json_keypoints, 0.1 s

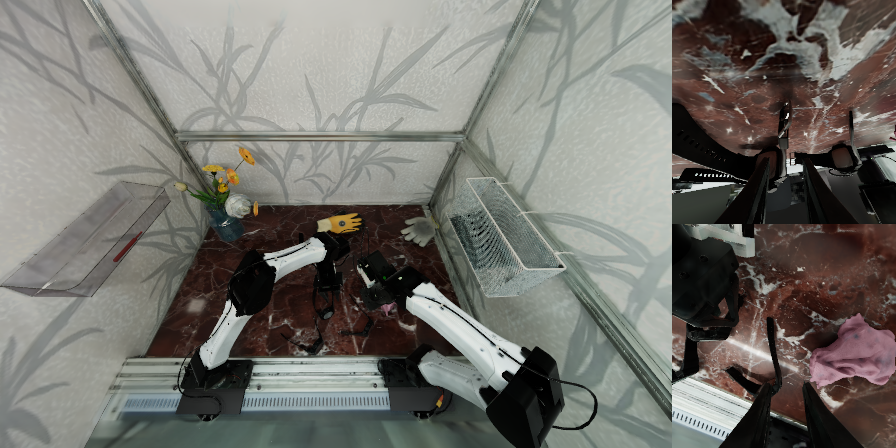R 198 -174 127, 24 14 -96, 43 -90 -2, 31. L 224 -44 45, -46 -16 -88, 4 -99 16, 31. Camera -53 -58 800, 64 0 -77, 0 -100 0
{"right": {"points": [168.4, -190.1, 242.0, 186.9, -150.4, 127.4, 208.7, -196.7, 126.3]}, "left": {"points": [278.9, -25.4, 150.6, 225.3, -69.7, 49.5, 223.3, -18.9, 41.4]}}

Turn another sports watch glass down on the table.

{"right": {"points": [168.5, -190.2, 242.0, 186.7, -150.3, 127.4, 208.8, -196.9, 126.3]}, "left": {"points": [276.7, -28.0, 136.8, 223.2, -71.5, 35.3, 221.0, -20.9, 27.7]}}
